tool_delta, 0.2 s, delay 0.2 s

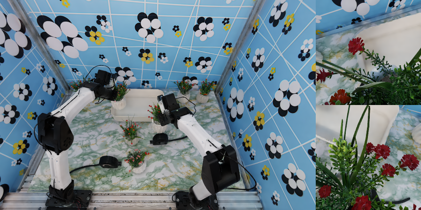R 57 705 476, -18 83 53, 91 -8 42, 13. L -254 704 630, 9 82 57, 96 7 -26, 15. Camera 873, 2 78 62, 100 -3 0

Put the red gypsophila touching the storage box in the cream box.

R611542555498513506487 L551493564500509498485
